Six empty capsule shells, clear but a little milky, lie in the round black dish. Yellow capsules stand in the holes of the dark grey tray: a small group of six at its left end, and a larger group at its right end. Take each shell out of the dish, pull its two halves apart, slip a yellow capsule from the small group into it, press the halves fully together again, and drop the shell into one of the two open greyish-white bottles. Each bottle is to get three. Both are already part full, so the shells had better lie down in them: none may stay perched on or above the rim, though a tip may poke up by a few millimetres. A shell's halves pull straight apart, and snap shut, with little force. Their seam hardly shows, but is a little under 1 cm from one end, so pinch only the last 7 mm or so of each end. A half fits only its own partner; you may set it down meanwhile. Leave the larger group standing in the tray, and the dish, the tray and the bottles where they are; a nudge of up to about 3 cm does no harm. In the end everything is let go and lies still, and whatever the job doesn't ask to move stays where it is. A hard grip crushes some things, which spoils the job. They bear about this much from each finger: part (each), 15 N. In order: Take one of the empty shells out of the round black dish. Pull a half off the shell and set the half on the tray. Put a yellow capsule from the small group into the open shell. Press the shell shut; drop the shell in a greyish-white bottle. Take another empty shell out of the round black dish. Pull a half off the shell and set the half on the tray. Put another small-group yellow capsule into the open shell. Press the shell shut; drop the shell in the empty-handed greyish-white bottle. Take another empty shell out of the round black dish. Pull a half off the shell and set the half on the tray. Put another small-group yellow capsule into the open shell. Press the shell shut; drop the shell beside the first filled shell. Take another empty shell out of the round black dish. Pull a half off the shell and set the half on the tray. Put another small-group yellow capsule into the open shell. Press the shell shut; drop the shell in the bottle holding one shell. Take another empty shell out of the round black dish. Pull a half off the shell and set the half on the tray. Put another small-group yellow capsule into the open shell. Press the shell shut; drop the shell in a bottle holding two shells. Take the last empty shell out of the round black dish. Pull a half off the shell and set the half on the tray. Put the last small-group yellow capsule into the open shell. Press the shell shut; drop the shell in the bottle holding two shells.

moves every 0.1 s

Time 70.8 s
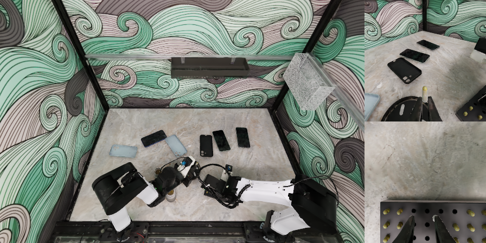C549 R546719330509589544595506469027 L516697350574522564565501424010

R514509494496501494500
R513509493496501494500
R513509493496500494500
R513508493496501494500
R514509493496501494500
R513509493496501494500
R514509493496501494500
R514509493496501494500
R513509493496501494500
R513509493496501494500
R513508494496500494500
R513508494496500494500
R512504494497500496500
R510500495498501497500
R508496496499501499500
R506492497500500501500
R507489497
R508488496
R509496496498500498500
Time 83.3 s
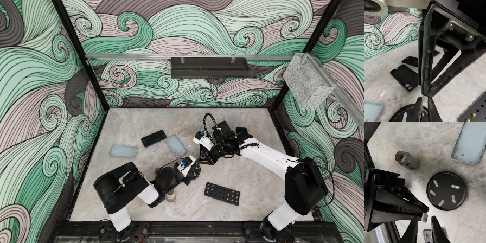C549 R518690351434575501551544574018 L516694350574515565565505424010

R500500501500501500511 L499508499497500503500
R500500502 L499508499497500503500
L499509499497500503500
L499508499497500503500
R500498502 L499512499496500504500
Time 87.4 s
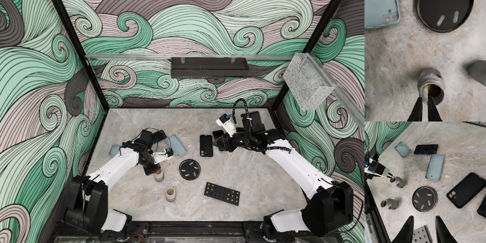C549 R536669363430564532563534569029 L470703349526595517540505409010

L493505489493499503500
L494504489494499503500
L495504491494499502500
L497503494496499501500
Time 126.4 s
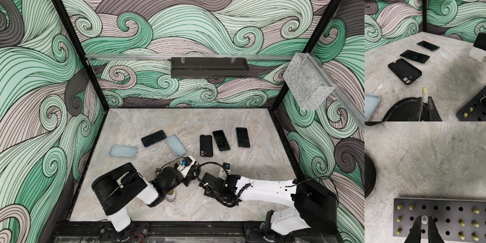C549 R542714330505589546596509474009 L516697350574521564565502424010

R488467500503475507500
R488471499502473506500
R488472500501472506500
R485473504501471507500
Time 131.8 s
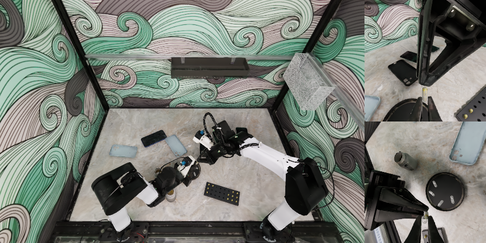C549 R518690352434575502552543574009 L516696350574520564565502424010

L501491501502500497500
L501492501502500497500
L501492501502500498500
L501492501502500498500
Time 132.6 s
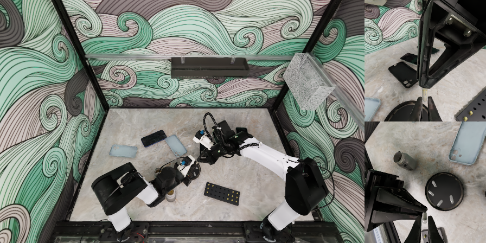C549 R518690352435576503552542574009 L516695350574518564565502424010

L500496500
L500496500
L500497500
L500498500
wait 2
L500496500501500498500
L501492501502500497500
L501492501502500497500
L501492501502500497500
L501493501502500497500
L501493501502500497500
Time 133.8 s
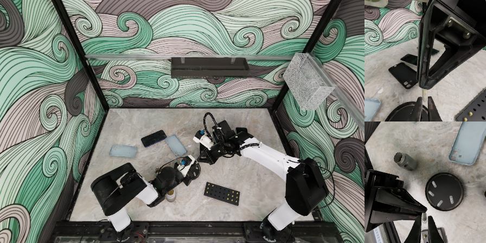C549 R518689352434575503552542574009 L516694350574517565565501424010

L501493501502500498500
L501493501502500498500
R501502501 L501497500
R501502500 L501498500
R501502500 L501498500
R501502500 L500498500
R501502500
R501502501
R501502501
R501502500
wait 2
R501502500
L500500500
R501502500 L500502500499500501500
R501502501 L500504500
L500506499498500502500
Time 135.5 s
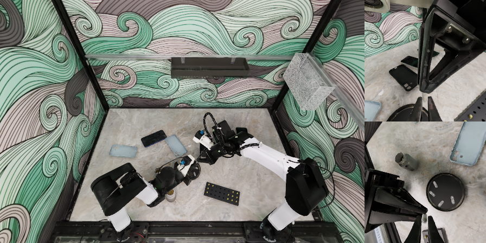C549 R518689352434575503551543574009 L516693350575515565565501424010

R501502500499500499521 L500506499
R501501500499500499521 L500506499
R500500500500500499512 L499508499498500503500
R499498499 L500510499497500503500
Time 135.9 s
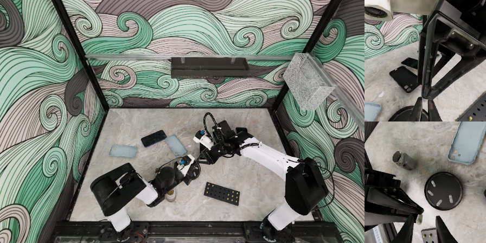C549 R519690352435576503553542574030 L516692350575514565565501424010

R499498499 L500510499497500503500
R499498499 L499510500497500503500
R498496499 L499514499496500505500
R498493500501499502500 L498518499495500506500
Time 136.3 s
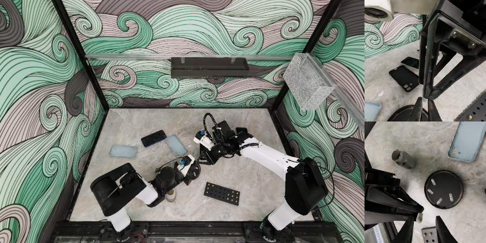C549 R519691351436577502553543573029 L516692350575515565565501424010

R497486500504499503500 L498520499495500507500
R497478502506499505500 L497521499494500507500
R498463500510499508500 L493519495493501508500
R499449499514499510500 L489517491492501509500
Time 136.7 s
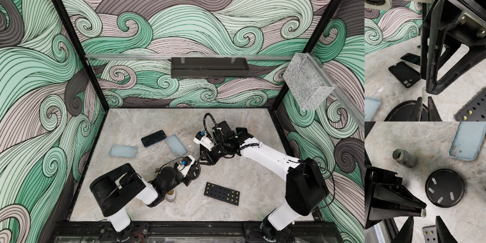C549 R519689351436576503553542574030 L516694350574519564565501424010

R505439503517502512500 L483514485490503512500
R512438507518504512500 L477518479488504515500
R511453508514504509500 L479525481487503516500
R519466517510508507500 L474534478484504520500
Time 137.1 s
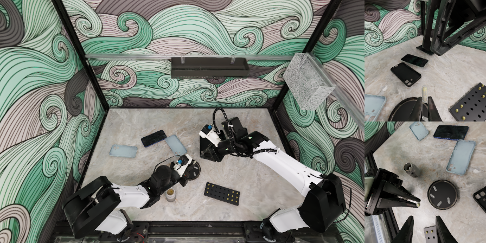C549 R522675351430570514552536578030 L512688346575523562564501423010

R526474524508510505500 L469541474481505524500
R526477525507510505500 L469538474482505523500
R526478524507510505500 L466536469481506525500
R524478521507509504500 L463540465478507529500
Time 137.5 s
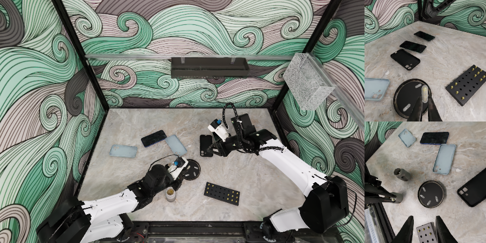C549 R530674357431569522559536572030 L505689341573536558561502421010

R517479516507506504500 L470535472481505524500
R513480512507505504500 L468530470481506524500
R509479510508503504500 L464532466480507527500
R507479508508503504500 L469528471482505523500
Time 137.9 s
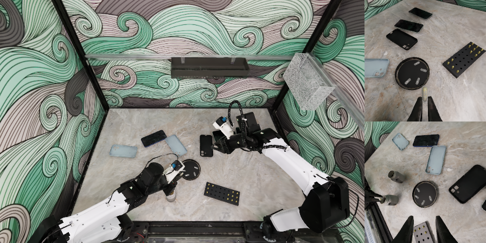C549 R535673361433569527564536568030 L496691333566557548557504418010

R505480507507502504500 L469525470483506522500
R502480505507501504500 L469528469483506521500
R501481505507500504500 L468526469484505521500
R501481504507500504500 L476520475487504516500
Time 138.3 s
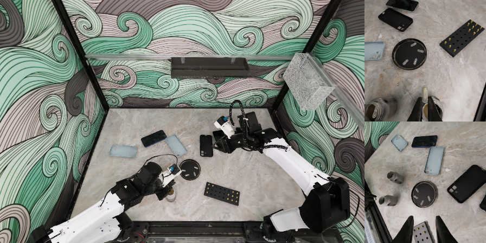C549 R536673362433569528565536567030 L490694328559570540553504415010

R500481504507500504500 L479520478487504516500
R499482504507500503500 L481522481487505517500
R498486503505499503500 L482522483487505518500
R498491503503499502500 L484520484488504516500
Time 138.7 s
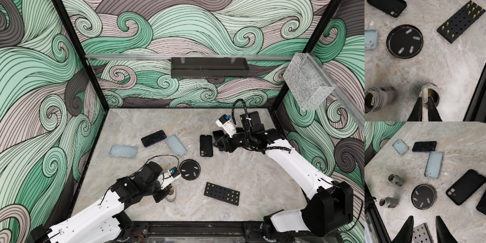C549 R537670362432567531565534568030 L487697325553578534550504413010

R498494503 L486519487488504517500
R497495502 L488519489488504518500
R498497501 L489519491488504520500
L489517491490503516500
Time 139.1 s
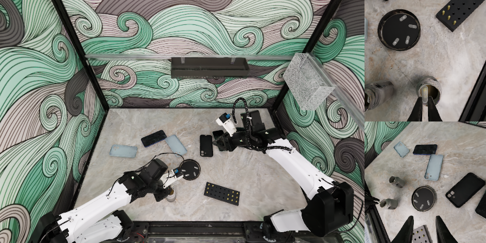C549 R536668363431565532564533569030 L486700324543587525547503412010

L488516490488504519500
L488514490487505523500
R500502500 L489512491488504520500
R500502500 L486512489491503516500
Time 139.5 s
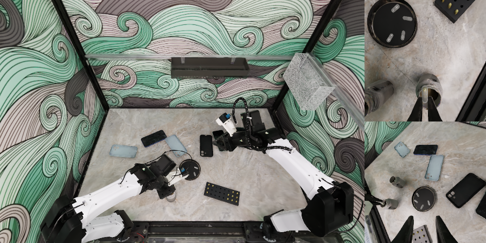C549 R536668363431565532564533570030 L488702325532593518543503410010

R500502500 L482511487493501511500
R500502500 L484510487493501510500
R500502500 L486509488494501509500
R500502500 L486509489494501508500
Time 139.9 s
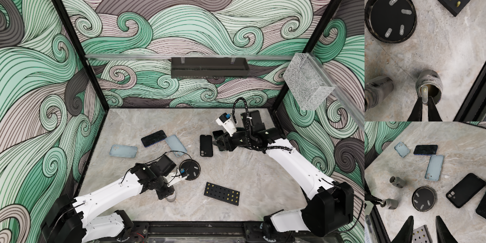C549 R536668363431565532564533570030 L486702324529594517542503409010

R500503500 L488508490494501507500
R500502500 L491506492495500506500
R500502500 L494504495497500504500
L497501498
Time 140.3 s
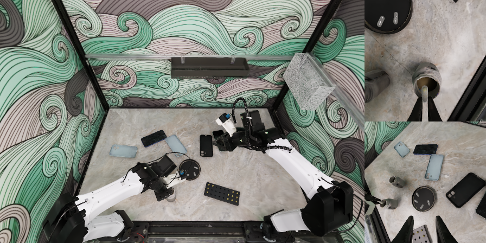C549 R536668363431565532564534569030 L484704322524596513542502409010

hold
hold
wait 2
L502500500
L502501499
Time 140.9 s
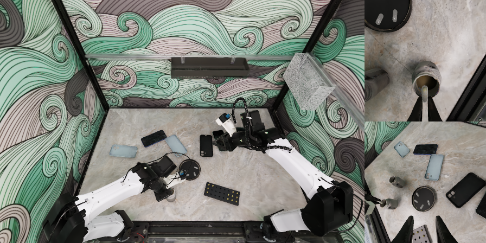C549 R536668363431565532564534569030 L483704321523597512541502409010

L503501499
L503502499
L502501500
L502501501
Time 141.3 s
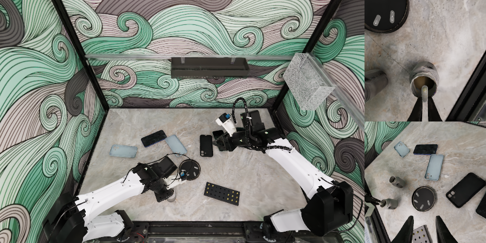C549 R536668363431565532564534569030 L484704321523597512540502409010

L501501501
L501501501
L501501501
hold
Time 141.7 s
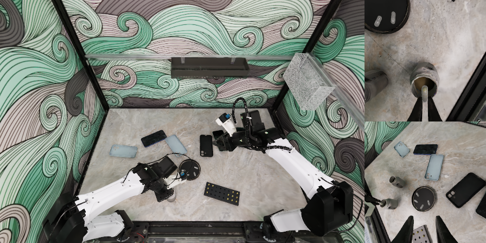C549 R536668363431565532564534569030 L484704321524596513541502409010

hold
L500502499
L499502499
L499502499
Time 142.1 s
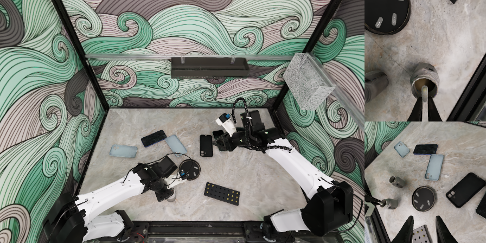C549 R536668363431565532564534569030 L485704321524596513542502409010

L499502499
L499502499
L499502499
L499502499
L499501499
L499501499499500500512
L499501499499500500512
L499501499500500500507
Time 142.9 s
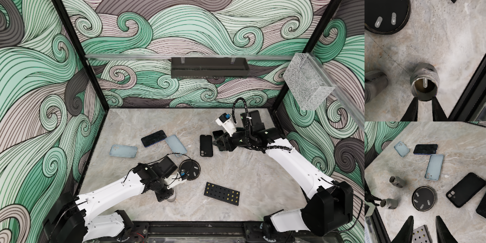C549 R536668363431565532564534569030 L485704321524596513542502409020

hold
hold
hold
L501491502503500497500
L502484503505500494500
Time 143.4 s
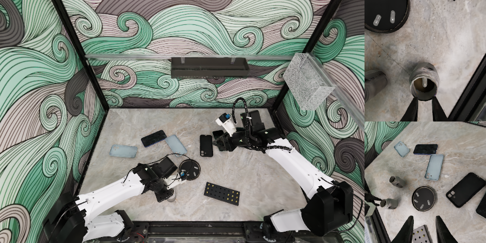C549 R536668363431565532564534569030 L484704321524596513542502409021

L511482513505506495500
L519484523503513497500
L528489533501517499500
L533491537501519499500
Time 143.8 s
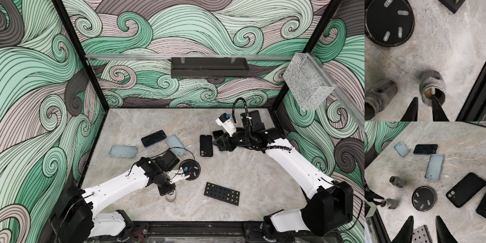C549 R536668363431565532564534569030 L488702326525596513535503407021

L529492529502518497500
L529495529502518497500
L530497530502519497500
L528497529501516497500
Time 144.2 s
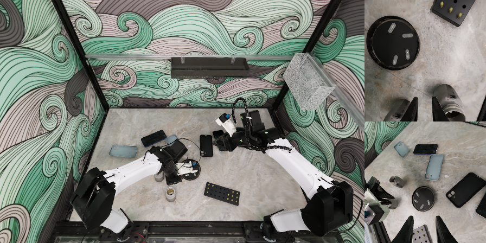C549 R536668363431565532564534569030 L496703336525596509520503402021

L529499530501517497500
L529500531501518497500
L527500527501516497500
L526503526500516498500
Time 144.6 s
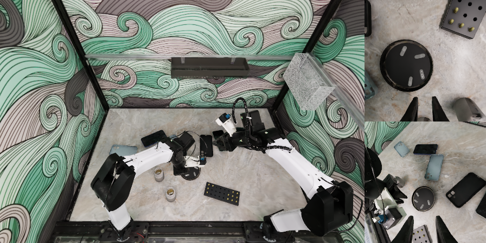C549 R536668363431565532564534569030 L505705346526596505503505400021

L526504527499517498500
L525503525499516498500
L522508523499516499500
L518511518498516500500
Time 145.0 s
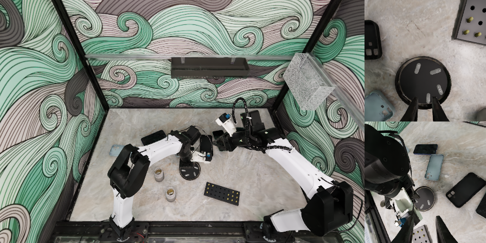C549 R536668363431565532564534569030 L513709355527596503489506401021

L518511517498515499500
L512507511498511499500
L506508505497512499500
L504509501497512499500
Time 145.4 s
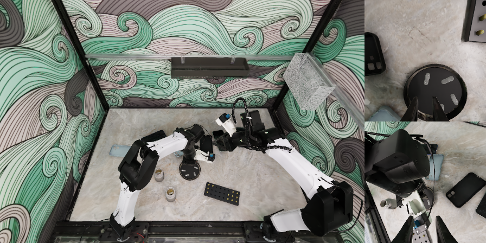C549 R536668363431565532564534569030 L516713359526597500478506403021

L504511502498512499500
L503511501497511499500
L504506501498508498500
L504503501498509498500
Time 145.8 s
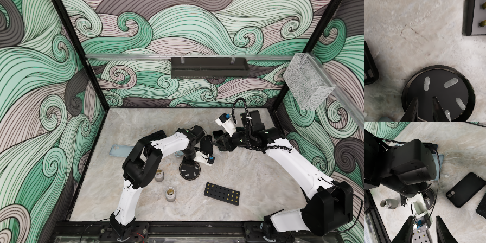C549 R536668363431565532564534569030 L516717359524597497469505405021

L504503500498511498500
L504505500498513498500
L502505499498511498500
L501505498497507498500
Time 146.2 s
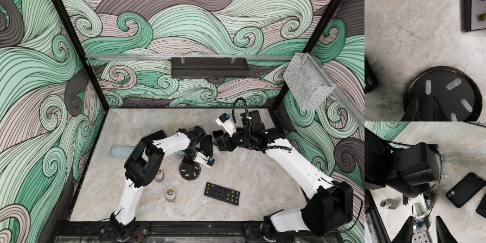C549 R536668363431565532564534569030 L517719360524597496459506409021

L501504498497504498500
L502503498497502498500
L502503498496502498500
L501502498496501498500
